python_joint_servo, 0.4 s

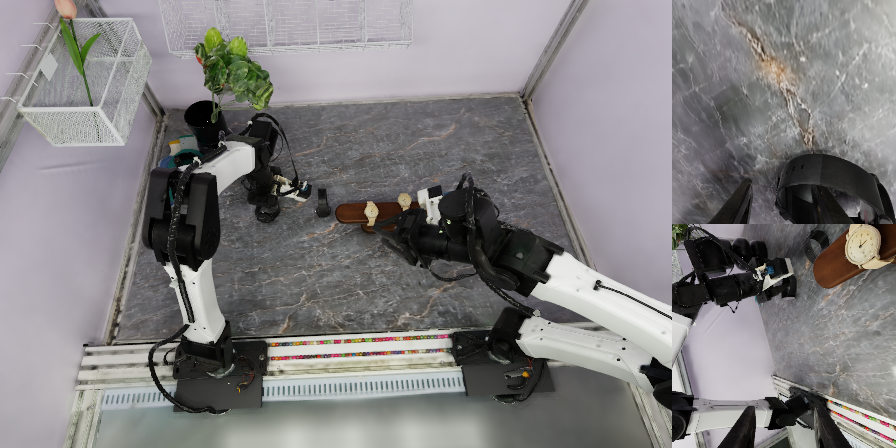R joints 49 52 42 -22 -10 84, 186 -49 219, 42 75 -51, -26 -44 -86, 40. L joints -14 117 82 -47 -1 87, 397 209 25, 13 -2 -99, -97 18 -14, 39. Camera -110 40 841, 46 0 -89, -4 -100 -2
right.servo_j([0.856, 0.913, 0.740, -0.381, -0.172, 1.463])
right.gripper.move(0.040)
left.servo_j([-0.249, 2.035, 1.432, -0.822, -0.021, 1.516])
left.gripper.move(0.039)

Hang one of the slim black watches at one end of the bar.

right.servo_j([0.856, 0.913, 0.740, -0.383, -0.172, 1.463])
right.gripper.move(0.039)
left.servo_j([-0.249, 2.039, 1.410, -0.802, -0.017, 1.503])
